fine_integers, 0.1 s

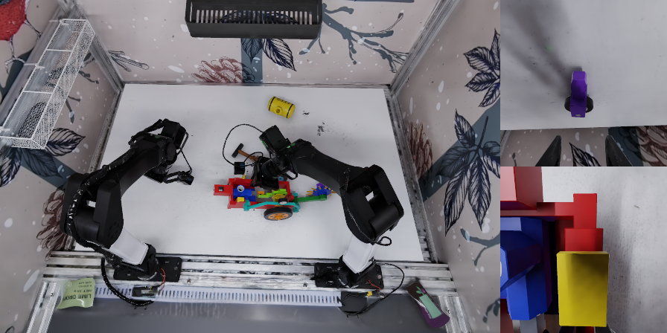R 268 -11 68, -5 54 -84, 100 10 1, 12. L 301 317 73, 18 47 -86, -95 30 -4, 38. Camera -100 -22 908, 45 3 -89, 4 -100 -1
26791,-1095,6794,-17924,-19839,-5324,1187,30134,31746,7350,-15890,21444,3865,3797

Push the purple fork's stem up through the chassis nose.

26792,-1095,6795,-17924,-19840,-5325,0,30608,31455,7040,-15430,21964,3955,3848
